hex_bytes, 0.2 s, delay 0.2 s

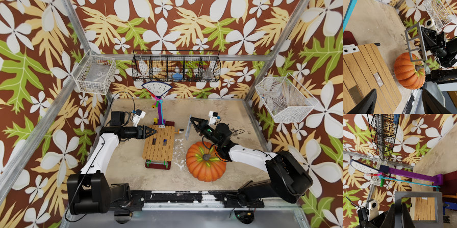R 117 638 472, -67 4 74, 20 97 13, 9. L -103 648 401, 87 40 28, 48 -73 -48, 64. Camera 881, 0 78 63, 100 0 0

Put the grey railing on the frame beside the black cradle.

75074E7C98E7777837FFF80B8598247E87E39094DC
